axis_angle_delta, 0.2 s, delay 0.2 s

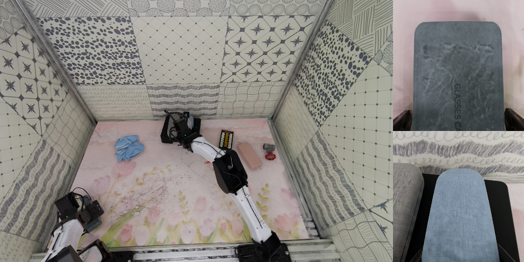R 600 -18 84, 82 -4 -56, -3 -100 3, 61. L 180 434 19, 39 30 -87, 60 -80 0, 90. Camera -79 -31 898, 63 -3 -77, -4 -100 1

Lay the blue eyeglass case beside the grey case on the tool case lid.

right position: 0.8 -0.6 -0.2; rotation: 0.17 -0.75 -0.63 4.7; gripper: 2.0
left position: 0.0 0.0 0.0; gripper: 9.1
